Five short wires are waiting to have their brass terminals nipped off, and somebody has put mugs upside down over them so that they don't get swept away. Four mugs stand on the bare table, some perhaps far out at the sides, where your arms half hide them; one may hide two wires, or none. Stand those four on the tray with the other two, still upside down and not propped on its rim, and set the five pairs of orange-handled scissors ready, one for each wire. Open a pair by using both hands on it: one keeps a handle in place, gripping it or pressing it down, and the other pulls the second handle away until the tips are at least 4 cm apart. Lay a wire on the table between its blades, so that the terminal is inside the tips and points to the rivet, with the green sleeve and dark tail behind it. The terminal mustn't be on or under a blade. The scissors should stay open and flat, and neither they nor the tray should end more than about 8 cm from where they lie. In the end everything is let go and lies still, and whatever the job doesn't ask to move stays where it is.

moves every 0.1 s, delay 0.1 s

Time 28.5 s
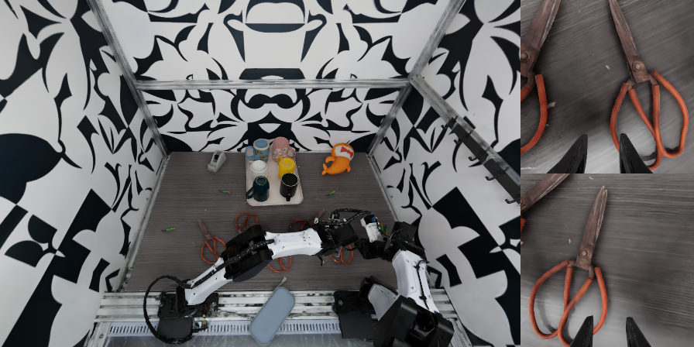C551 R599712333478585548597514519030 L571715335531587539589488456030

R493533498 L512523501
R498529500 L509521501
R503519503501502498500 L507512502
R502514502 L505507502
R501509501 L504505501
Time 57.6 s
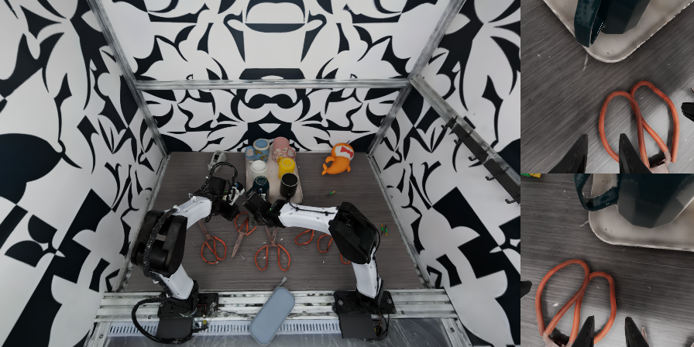C551 R499714364478586546597514521028 L477715368539586533578488439029

R502528499 L500528499
R504525498 L500521500
R503516499 L501511503503500499500
R502511499 L501507503503500499500
R502508499 L500506501
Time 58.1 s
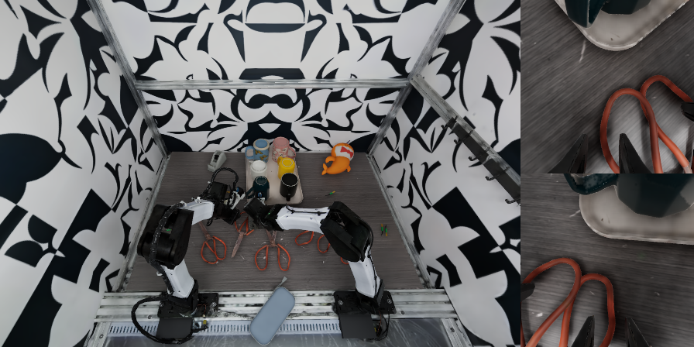C551 R498721364478586546597514521028 L477722368539586532578487439029

R504508498 L500506499
R505509497 L500505498
R506508497 L499505497
R506509497 L499505497
R505507497 L499505497
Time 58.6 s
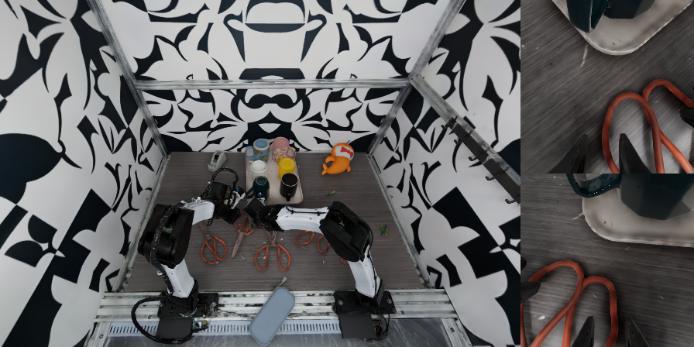C551 R499722364478586546597514521028 L477723368539586533578488439029

R503504499 L500504497
L500502499
hold
hold
hold
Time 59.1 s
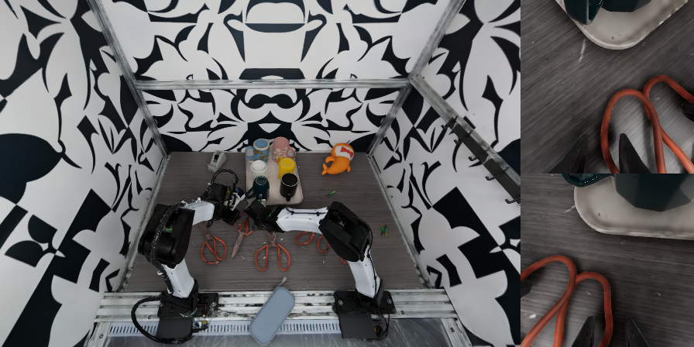C551 R499723363478586546597514521028 L477723368539586533578488439029

hold
hold
R500500500500501500478 L500501499500500500478
R500500500500500500478 L500501499500500500478
R500500500500500500490 L500500500500500500489
L498499500
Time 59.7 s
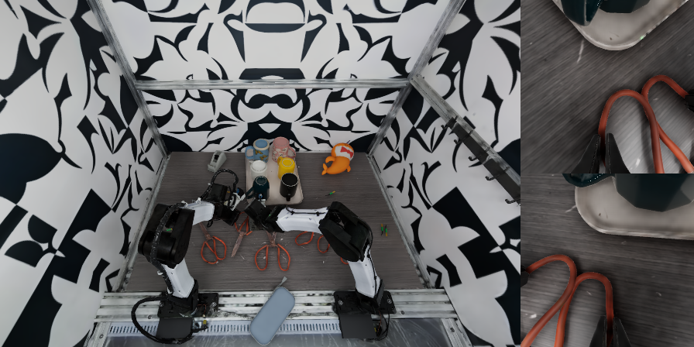C551 R499723363478586546597514521008 L477723368540586533578487439008

L495499499500495500500
L491499498500491500500
L485499496500483500500
L480499494499477501500
L474499490498471502500
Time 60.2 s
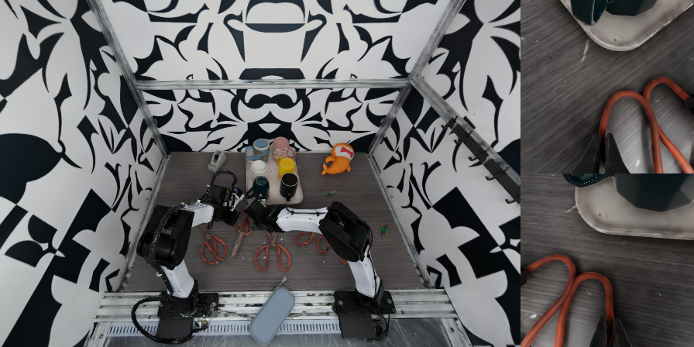C551 R499723363477586546597514521008 L476723367538584538583487446008

L471499487497466502500
L470499485497464502500
R502500501 L471499484498463502500
R502500501 L476500487498470502500
R502500501 L480499489499476502500
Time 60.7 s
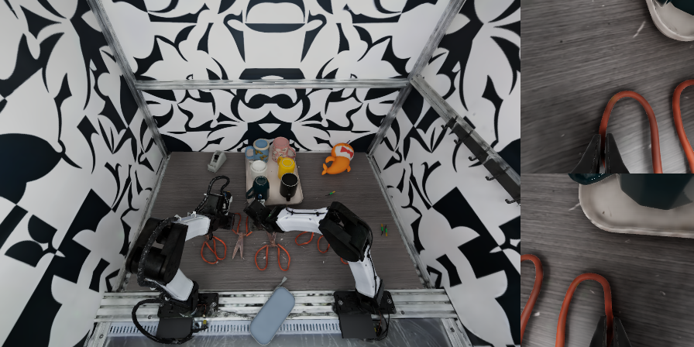C551 R498723363477586545597515521008 L468723362522585548597486481008

R502500500 L485499494499484502500
R502500500 L489499495499489502500
R502500501 L491499497499493502500
R502500501 L491499497499494502500
R502500501 L491499497499495503500
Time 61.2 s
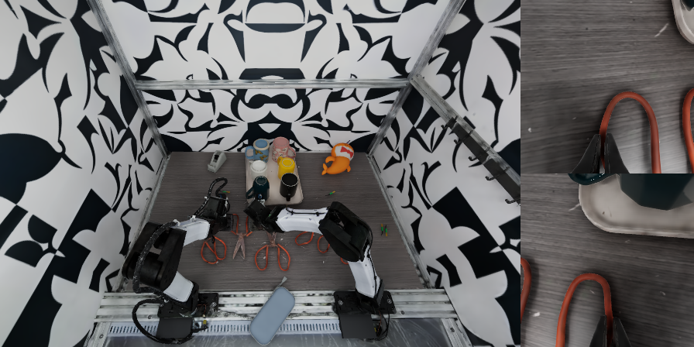C551 R498723363477586546597515521007 L467723361518585549598485490007

L491499497499496503500
L492499497499496503500
L493499498500498503500
L495499499500499503500
L496500500
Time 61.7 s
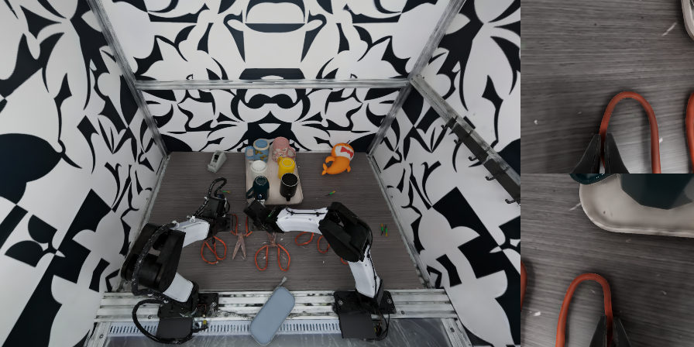C551 R498723363477586546597515521007 L466723360516586549599485494007

R502500501 L498500501
R502500500
hold
R502500500500501499522 L499500501501501501523
R502500500500501499522 L499500501501501501523
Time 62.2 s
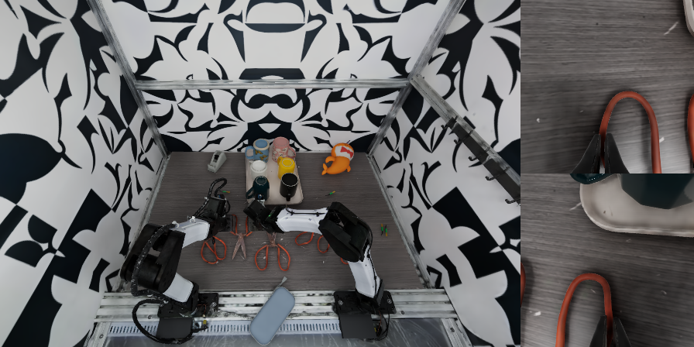C551 R499723363478586546597514521015 L465723360513586549599488495016

R499490500500500500513 L502490502501501499513
R496481499 L505481502501501497500
R493464496499498502500 L504465497500501497500
R488446494500497504500 L502451495499500497500
R456443481507484509500 L488466462487496496500
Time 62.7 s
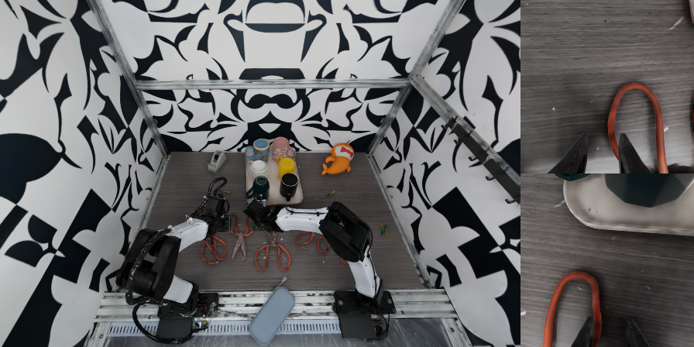C551 R502721362484588545598508520028 L463716358511587548599490495029

R426446470513471515500 L474490426473491496500
R410464452514463515500 L465510408467488496500
R407478444513461514500 L466518404466488494500
R421487450509467513500 L473515422474489493500
R432495456506472510500 L479509440481490492500
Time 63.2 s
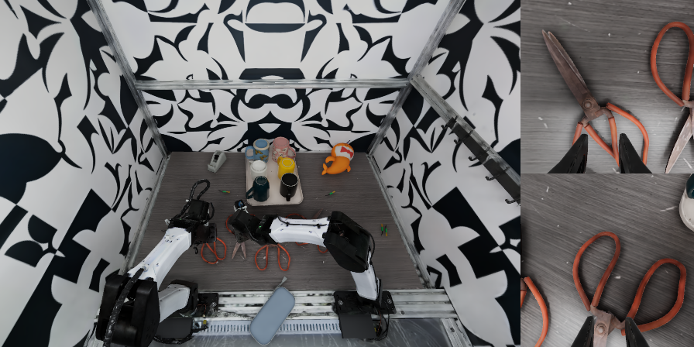C551 R481712347463581546585509551028 L450712336505596529599492510029

R449497469502480509500 L489504465490493493500
R460493478500487509500 L496501483496494493500
R470487486500491509500 L503501493499497494500
R474485491499494510500 L507501498499499494500
R476486493499495509500 L508501499499500494500
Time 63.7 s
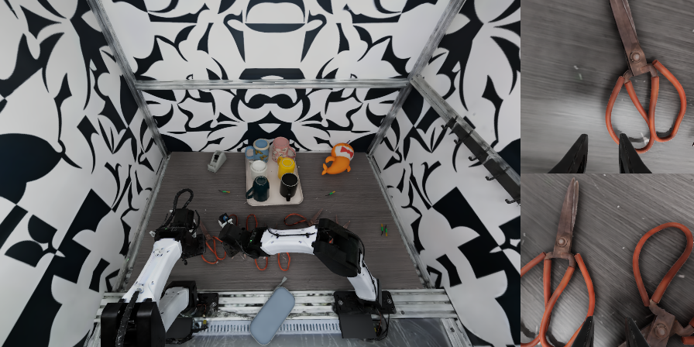C551 R471716338456579542575507566028 L443713325504598520597492522029

R477487493499495509500 L508501500500500494500
R478487493499495509500 L509501500500500494500
R479487493498495509500 L509501500500500494500
R481489493498496508500 L507500501500499495500
R486491495499497506500 L505500501500499496500
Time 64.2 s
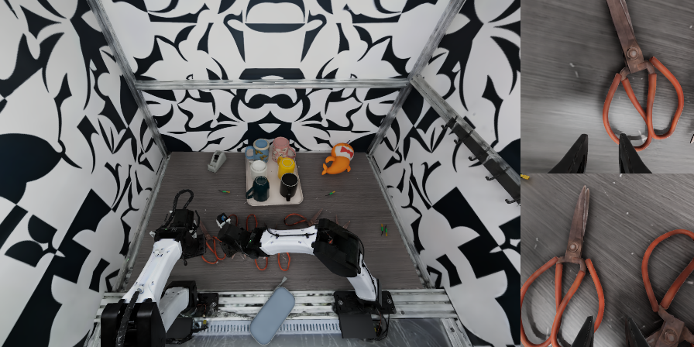C551 R468714338452578541573511567028 L444713324506598520597490521029

R493496497499498503500 L503500501
R498500499
hold
R502501501
R502500502
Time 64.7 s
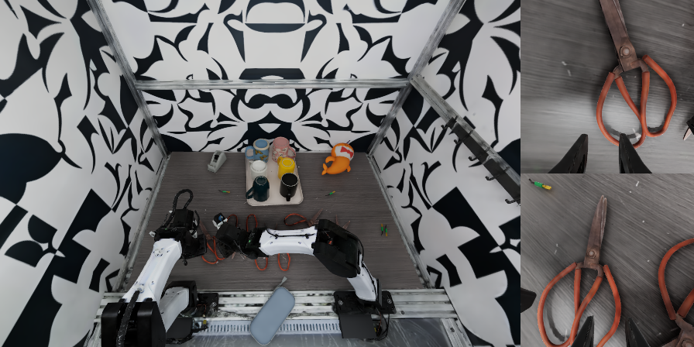C551 R465712336447576538571515569028 L445713324509598519597487521029

R502500502
R502500502
R502500501
R502500501
R502500501
R502500501
R502506501 L500505501
R502511501 L500511501
R502521501 L501521501
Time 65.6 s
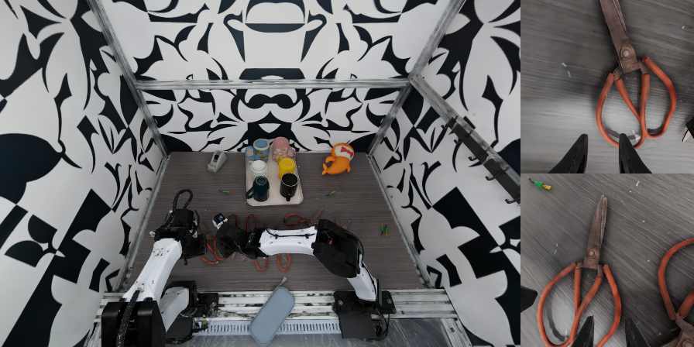C551 R465713336447576538571515569028 L445714325509598520597487522029

R503531501 L501527501
R504532500 L501523503
R505528499 L501515506
R503518500 L501507508504500501500
R501511501 L500505507503500501500
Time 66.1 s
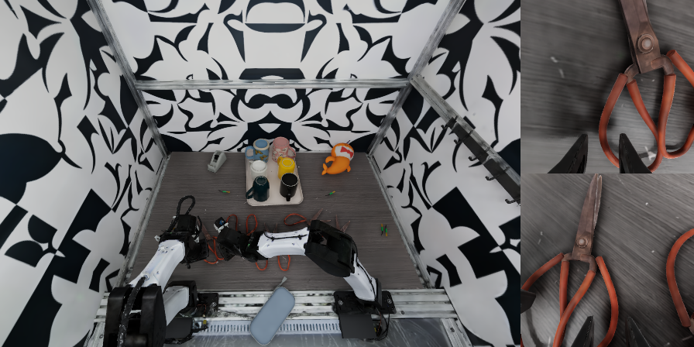C551 R465721336448577538571514569028 L445723324509598518596487523029

R501508501 L500504504
R503509500 L501503502
R504510500
R505510499
R505510499
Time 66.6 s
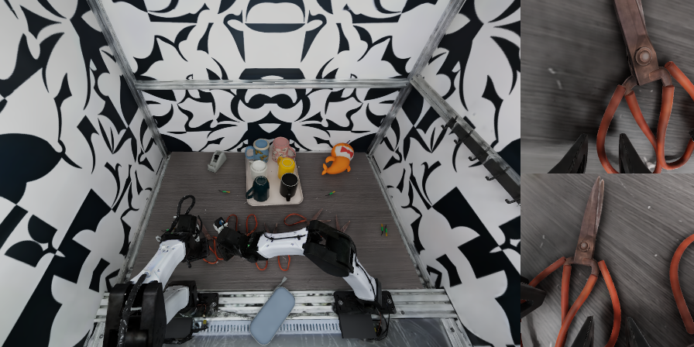C551 R464721336447575538571515569028 L445723325509598520596486524029

R505508499 L501501498
R503505500 L500501498
hold
hold
hold
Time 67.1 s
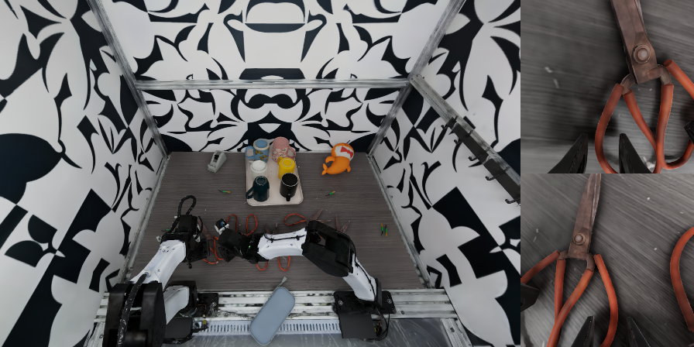C551 R465723336447576538571514569028 L446724325509598520596486523029

R501501501500500499478 L499500499500501500478
R501501501500500499478 L500500499500501500478
R501501500500500499489 L500499500500500500489
L501498500
L498498501500504499500
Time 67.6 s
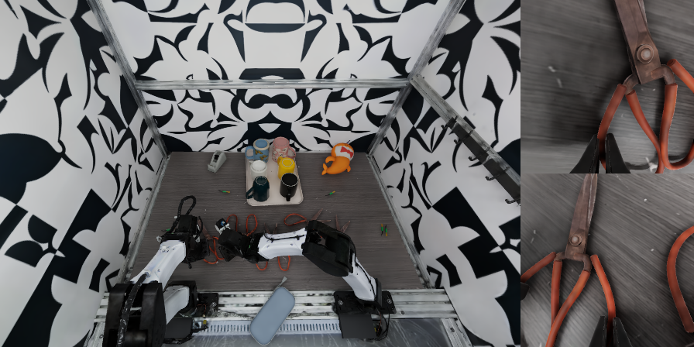C551 R465723336448576539571514569008 L445724325508598519596487523009

L496498501500508499500
L491498503501518500500
L488498505501525500500
L485498508500533500500
L483497510501539501500
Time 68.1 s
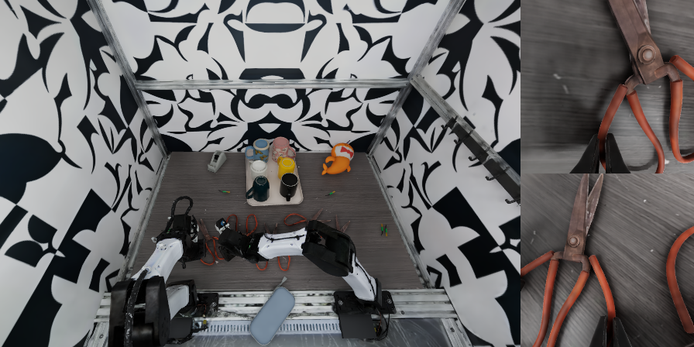C551 R465723337448576539571514569008 L441724325512598517599487508009

L485497512501540501500
L488497512502538500500
L492497511503531500500
L496497509503524499500
L500497506503516498500
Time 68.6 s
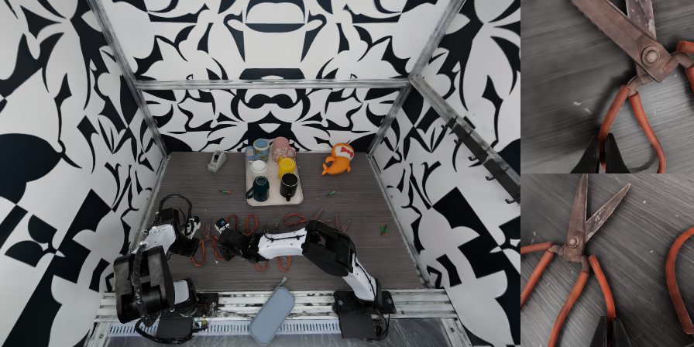C551 R465723337448576539571514569007 L435724328515598511595488472008

L503497505503511498500
L504497504502507497500
L505497503502505497500
L504497503501504497500
L505497503501504497500
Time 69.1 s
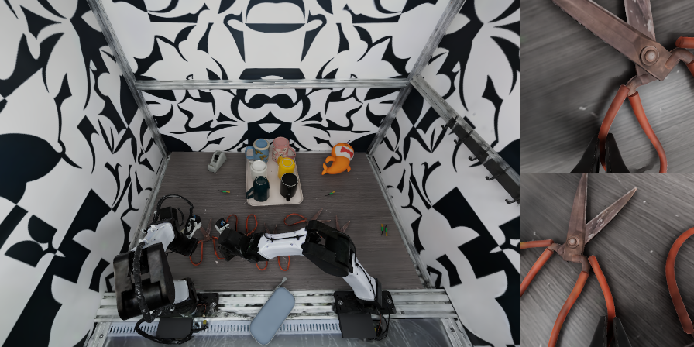C551 R465723337448576539571514569007 L434724329515598511593490465008

L505497502501502497500
L505498502501501496500
L505498501501500496500
L505498501501500497500
L505498501500500497500
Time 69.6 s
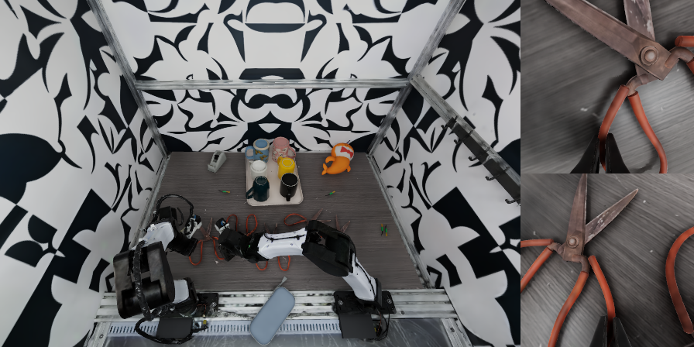C551 R465723337448576539571514569007 L434724329516598511592490463008

L505498501500500497500
L505498501
L505499501
L505499501
L504499500
L504499500
L504500500
L504500500
L504500500
L503500500
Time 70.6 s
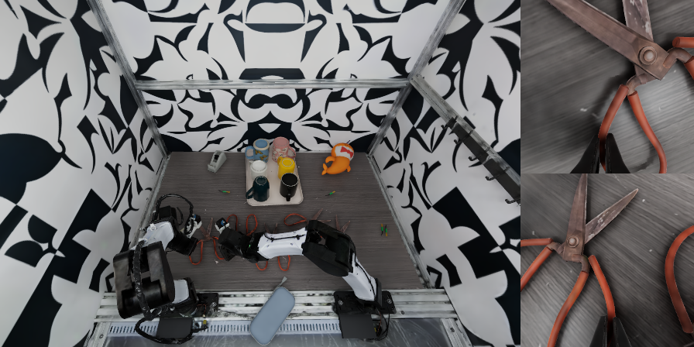C551 R465723337448576539572514568007 L434723330516598511592489463008

L503500500
L503500500
L503500500
L502500500
L502500500
L502500500
L502500500
L502500500
L502500500
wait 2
R500500501501499500522 L502500500500500499522
R500500501501499500522 L502500500500500499522
R499494501501500501514 L492494499500499504513
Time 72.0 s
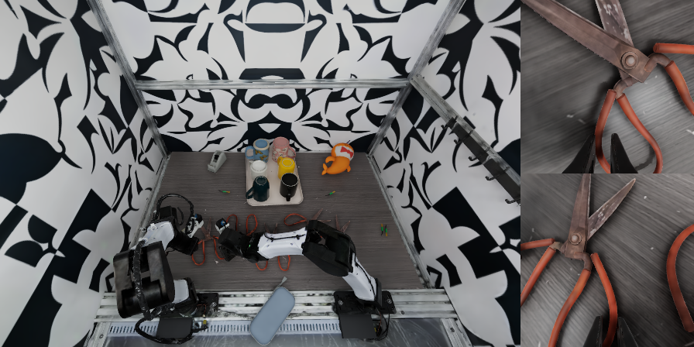C551 R465723336448577537570514569021 L438723330525596512590481462022

R501491502 L480488498499497511500
R502480502 L476473498498497513500
R502470503 L474460498497496514500
R516458504500504500500 L464468503495477515500
R529447504499506500500 L456483504492459515500
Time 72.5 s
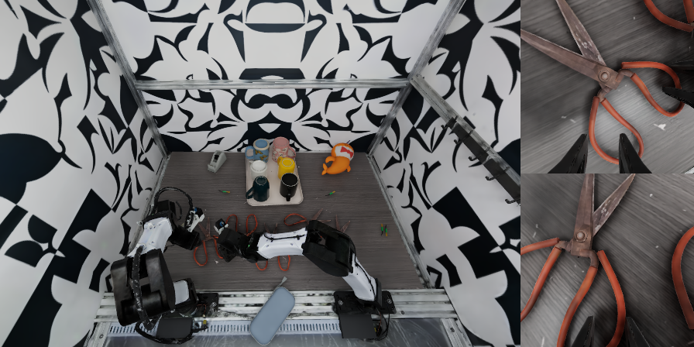C551 R467723335451579536570512570028 L440710334529594517590479462029

R550449507497511502500 L450501504488443514500
R565456513496515505500 L443508507488435515500
R577470514495517504500 L439509512489429517500
R581480513494517503500 L435509514490426519500
R578482510495516502500 L434507515491426520500
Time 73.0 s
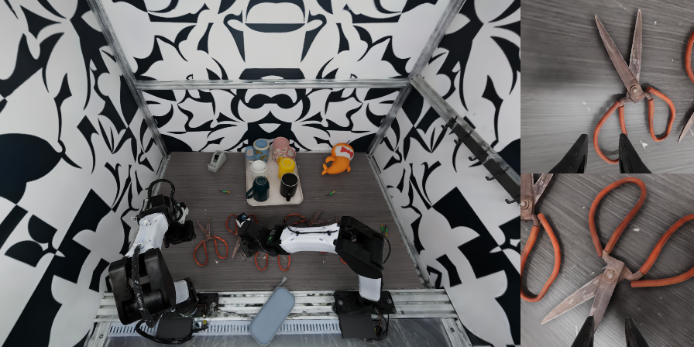C551 R496717337463586535580511559028 L434710337521596517593475528029

R576481509496515503500 L434505515491428520500
R574480509496514503500 L435505512491430521500
R575482508496513502500 L436504510491431521500
R575485508496512501500 L437504507491432521500
R576487506497510500500 L438503506490433521500
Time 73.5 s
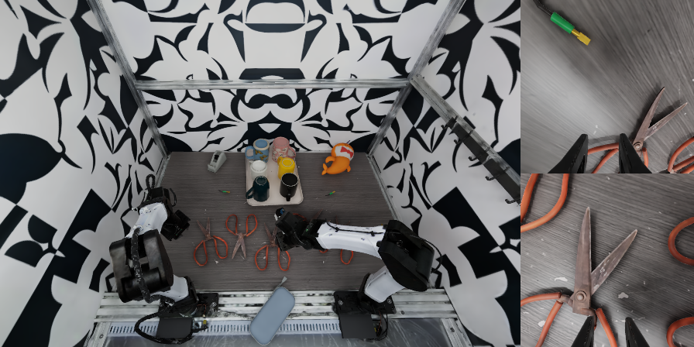C551 R531715340474591531591512540028 L425712344508599512549486586029

R576489506497508500500 L439502505490436522500
R575490506497507499500 L440502504489439522500
R574490507498506499500 L444502500489448521500
R574491507499506499500 L446501498490457520500
R575492508499506498500 L451500495491471520500
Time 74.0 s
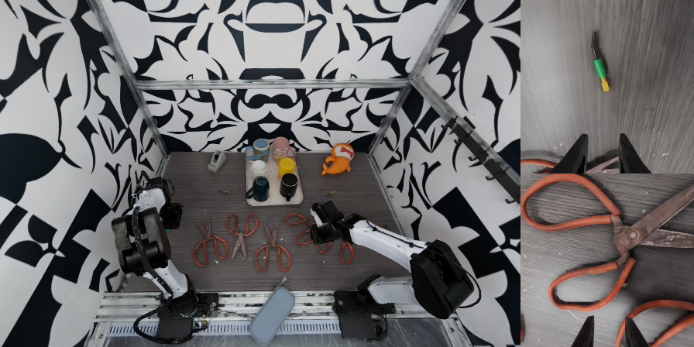C551 R562715343483595527597511523028 L416714353501600505495495600029

R576492510500506497500 L455499493492482520500
R577492511500507496500 L460499489492488519500
R578491514500507495500 L462499486492491519500
R579490517500508495500 L463499485492492519500
R581489519500509494500 L463499485492493519500
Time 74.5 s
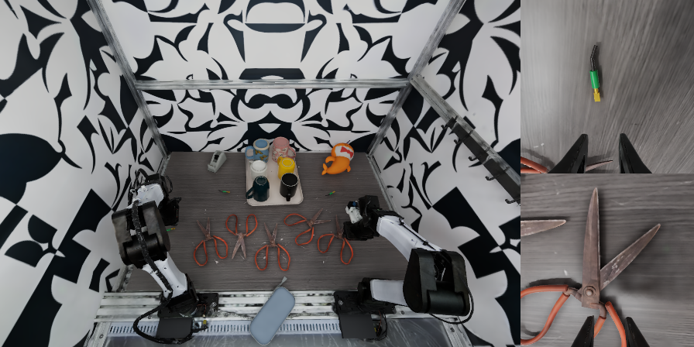C551 R600716345492598519600508500028 L414714355500600503480497598029

R583489518500510493500 L463499485492494519500
R584489516499511493500 L463499486492494519500
R577489515499511493500 L465499486493495519500
R570489514500511493500 L470499488493497517500
R550489512501508493500 L475498490494498515500
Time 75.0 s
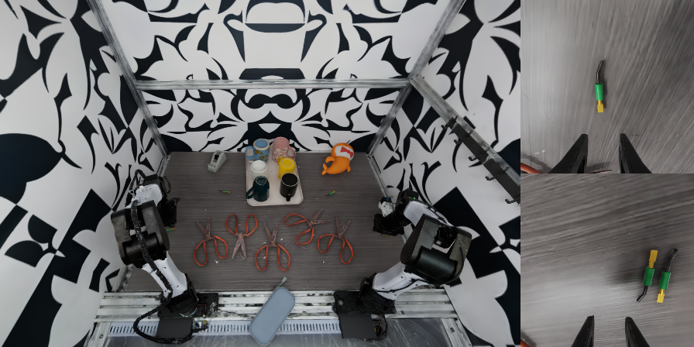C551 R631716350499599515598504480028 L410715354495600500476499597029

R537489511502506494500 L478498492495499513500
R522489508503503495500 L482498493496499512500
R514490507503502495500 L485498494496500510500
R511490505503502495500 L488499496497500508500
R509490506503501495500 L492499497498500505500
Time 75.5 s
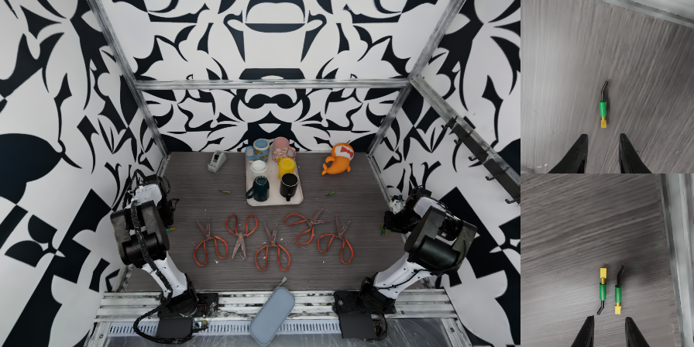C551 R638716352500599514597503476028 L406714352486599496475500597029

R510489506503502495500 L495500499499500503500
R509490506503502495500
R509490506503501495500
R507491505503501496500
R505492504503501497500
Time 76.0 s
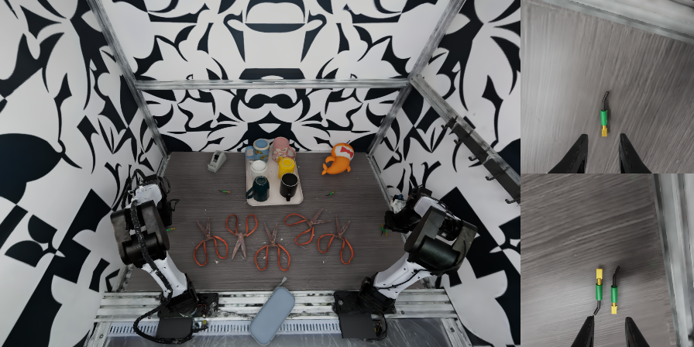C551 R639716352502599514597501476028 L404714352483598495475501597029

R503493503503501498500
R503494503503501499500
R502496502
R501498502
hold
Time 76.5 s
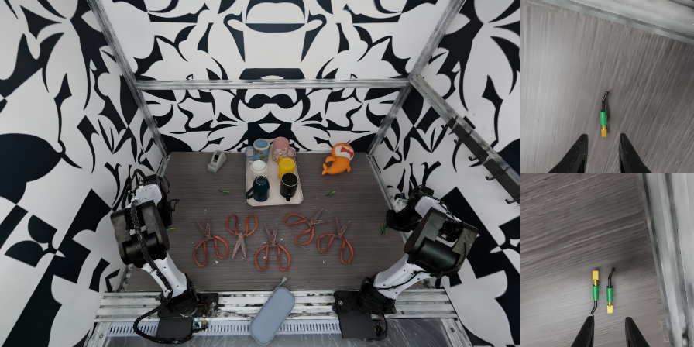C551 R640714353504599516597500475028 L404714352483598495475501597029

hold
hold
R500505500500500500488 L502505500500500499494
R500511500500500500488 L502510500500500499493
R501521499500500500493 L503520500
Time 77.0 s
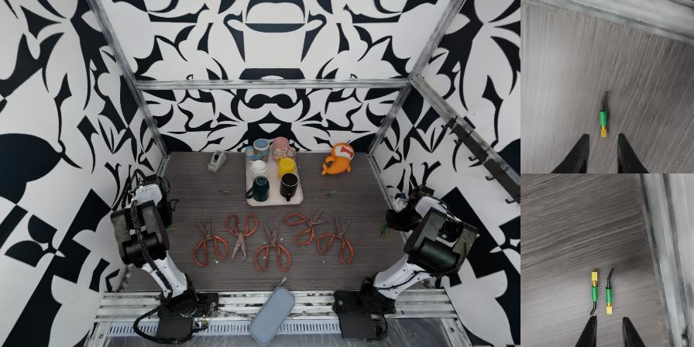C551 R641714354505598517597499475017 L404715352483598495475500597023

R501532497 L504529498500499500500
R498534494497500502500 L504528498
R497533494497500503500 L503521500
R496526495497499503500 L501512503
R496522494497499503500 L501508503
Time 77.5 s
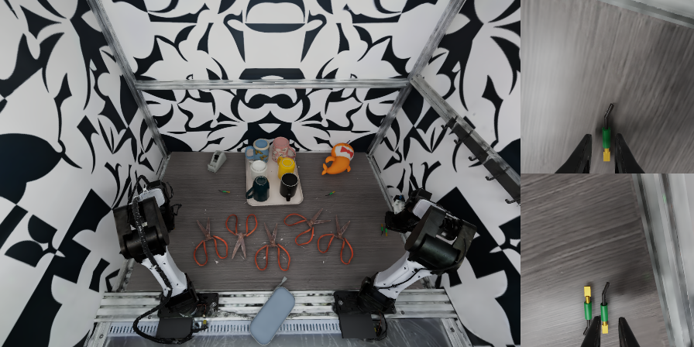C551 R642719354507598519597498474017 L404723351483598494474501597023

R495520493497499503500 L502506500
R493519492496499503500 L503505498
R492518491496499504500 L503504497
R492517492495499504500 L503503497
R492517491495499504500 L503503497
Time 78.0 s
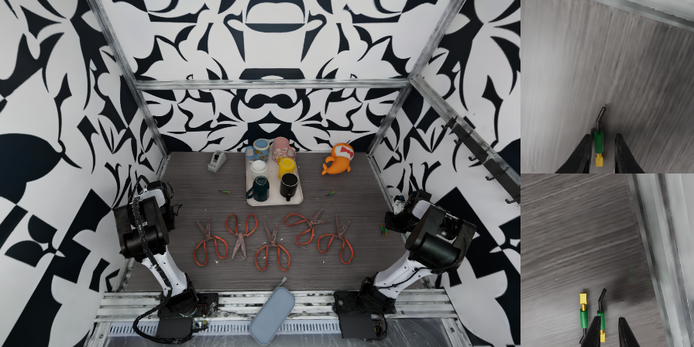C551 R643720355508598520597498474017 L404724352483598496474499596023

R492517491495499504500 L503503497
R493514492496499503500 L503502498
R495508495498499502500 L502501499
R498503499 L502501499
hold
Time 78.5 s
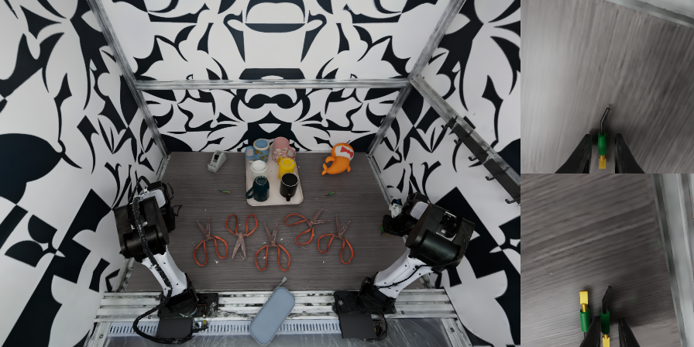C551 R641724353505599516597500474017 L404725351483598495473500596023

L502501499
hold
hold
hold
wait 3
R499500499500500500483 L502501499500500499478
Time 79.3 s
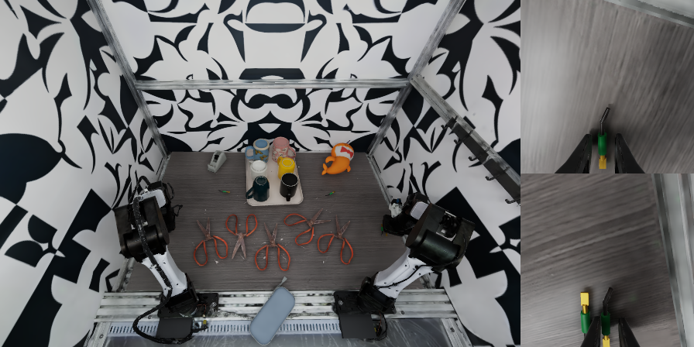C551 R641724353505599517597500475017 L404725351482598495473500596023

R499500499500500500483 L502501499500500499478
R500500499499500500494 L501501500500500499493
R500500499499500500495
R500491499499500500495 L500492501
R501482499 L500483501
R497464499499502500495 L502466501500501499496
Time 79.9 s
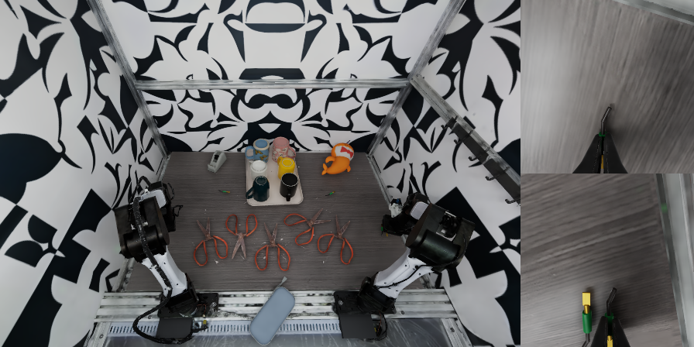C551 R640724352503599516597501475006 L405725351483598495473501596006

R494447501499503500495 L505449501499502499496
R473451513502514498495 L514450511502522501496
R452464523504524497495 L523460517504541502496
R429484525502525499495 L534478517502557502496
R422497521501524500495 L536489518500565502496
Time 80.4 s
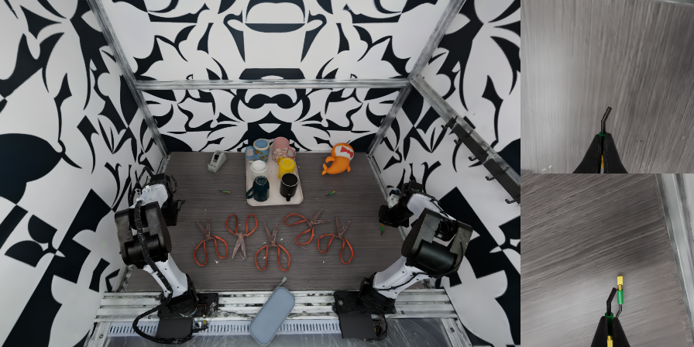C551 R626712359505598517594501466006 L413714354484599500503500600006

R426500522502520500495 L536493520501565503496
R430498527505515499495 L535492523504563503496
R449507527506509498495 L535490524506561503496
R467519525506504498495 L535489525507560502496
R488522517504503498495 L533490528509555502496
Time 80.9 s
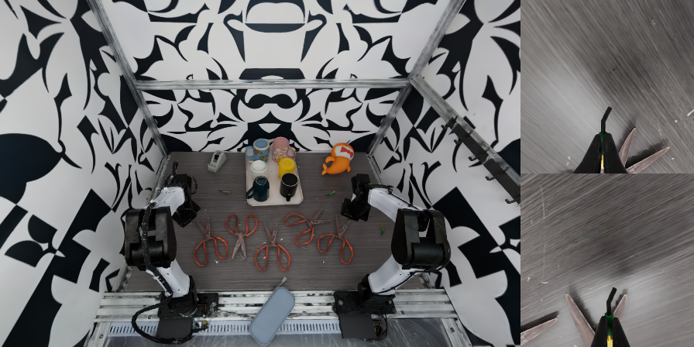C551 R596717366504599516592503461006 L430716358489599508572503570006

R500521508502502497495 L531492530510550502496
R503513502501502497495 L523501527510532502496
R504508500500502497495 L516511525509517502496
R503502502501502497495 L506516516506507501496
R503499503501501497495 L500518510503503501496
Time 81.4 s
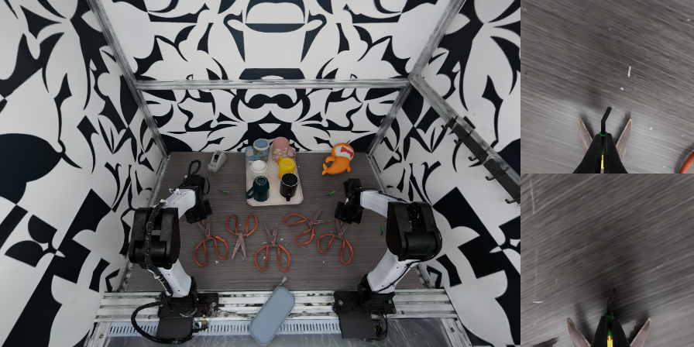C551 R596724366504599514592502460006 L440720361494599515593500538006

R503499503501501497495 L497510507503502501496
R503499503501501497495 L497504508503501501496
R503499503501501497495 L497499509503501501496
R503499503501501497495 L497499508502501501496
R503499503 L497499507
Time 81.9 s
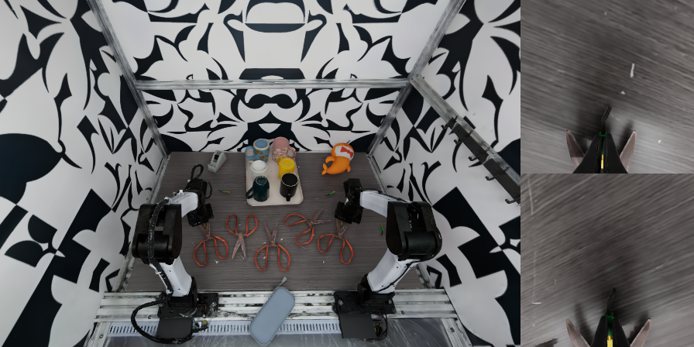C551 R596724366505599515592501460006 L440725361494599514593500537006

R502499502 L497499507
R501499502 L497499507
R501499502 L497499507
R501499502 L497498507
R501499502 L497498506
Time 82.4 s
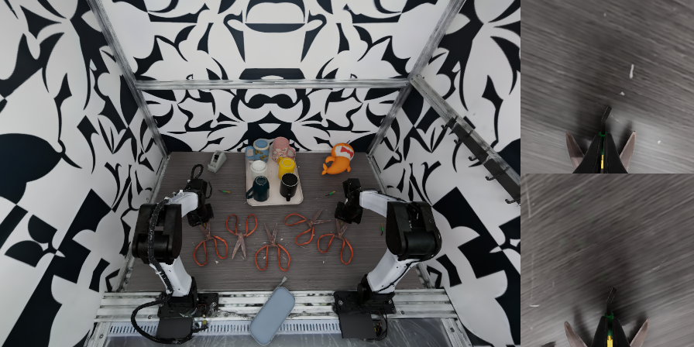C551 R596724366507599515591500459006 L440725361494599514593500537006

R501499502 L498499506
R501499502 L498498505
R501499502 L499498504
L499498503
L499499503
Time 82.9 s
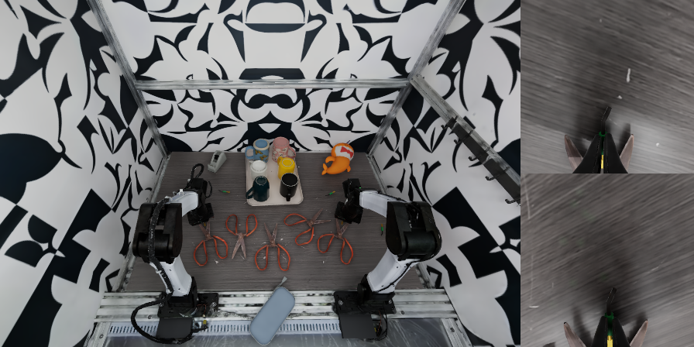C551 R596724366507599515591499459006 L440725362494599514593500536006

L499499503
L499499502
L499499502
L499499502
hold
hold
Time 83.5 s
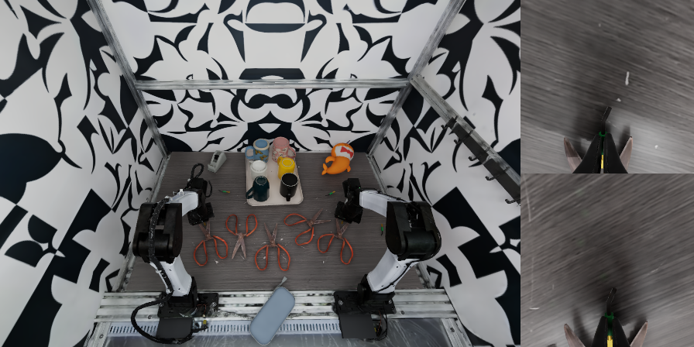C551 R596724366508599515591499459006 L440725362494599515593500536006

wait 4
R499499499500500501519 L499499499500500500514
R499499499500500501519 L500499499500500500514
R499490499500500501514 L500491499500500500511
R498481499 L500483499
R502464497499499500500 L500466499499499500500
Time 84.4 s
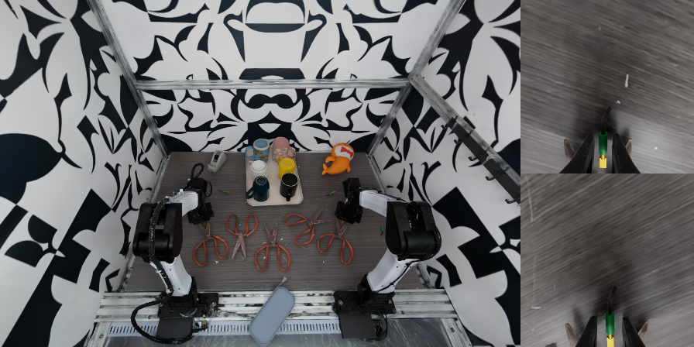C551 R596723366507599514591499459023 L440724363494599516593500536018

R506450493499497500500 L501451498499498500500
R531458488501488500500 L508456510499474500500
R555475481502479499500 L516470521498451500500
R574496471499480499500 L523490527495437501500
R575509465497481499500 L527507525491432501500
